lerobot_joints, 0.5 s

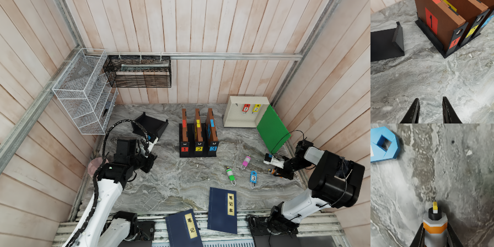R joints -32 96 50 -44 -13 -93, 239 -410 19, 12 21 -97, 87 -49 0, 26. L joints -9 53 44 -38 17 18, 263 213 193, 59 -40 -70, -56 -83 -1, 29. Camera -106 90 878, 62 -3 -78, -4 -100 1
{"right_j1.pos": -32.4, "right_j2.pos": 96.0, "right_j3.pos": 49.7, "right_j4.pos": -43.5, "right_j5.pos": -13.4, "right_j6.pos": -93.4, "right_grip.pos": 28, "left_j1.pos": -9.0, "left_j2.pos": 52.9, "left_j3.pos": 44.4, "left_j4.pos": -37.9, "left_j5.pos": 16.7, "left_j6.pos": 18.5, "left_grip.pos": 31}

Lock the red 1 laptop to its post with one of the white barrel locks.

{"right_j1.pos": -32.4, "right_j2.pos": 91.5, "right_j3.pos": 54.9, "right_j4.pos": -52.8, "right_j5.pos": -13.4, "right_j6.pos": -93.4, "right_grip.pos": 0, "left_j1.pos": -9.0, "left_j2.pos": 52.9, "left_j3.pos": 44.4, "left_j4.pos": -37.9, "left_j5.pos": 16.7, "left_j6.pos": 18.5, "left_grip.pos": 30}
